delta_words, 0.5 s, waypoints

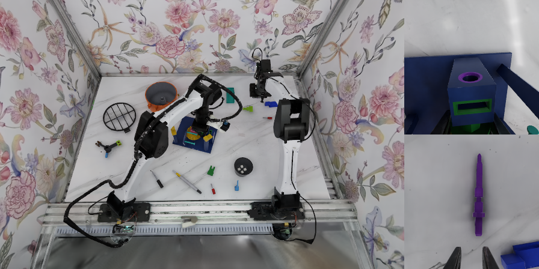R 287 849 728, 8 89 44, 100 -7 -3, 22. L 10 831 494, 6 99 -12, -32 -10 -94, 38. Camera 903, 0 87 50, 100 0 0

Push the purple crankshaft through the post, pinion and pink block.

R right 13 down 19 away 13 tipaway 1 cw 1 tipleft 7 open 12 L right 0 tipaway 0 close 38
